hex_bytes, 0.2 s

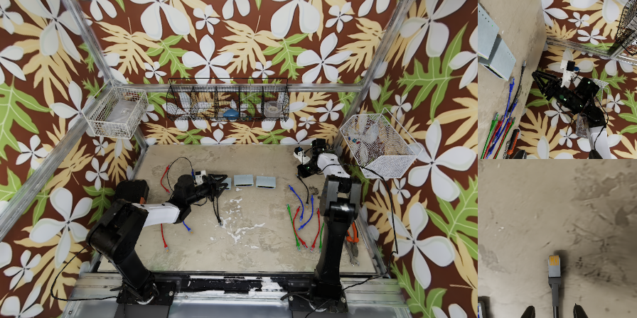R 305 829 614, -15 92 35, 90 -2 43, 30. L -73 713 491, 80 17 58, 1 -96 27, 41. Camera 886, -1 76 65, 100 2 0

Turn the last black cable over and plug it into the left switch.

81780087E8057FE7EBB0780080080080080080091A
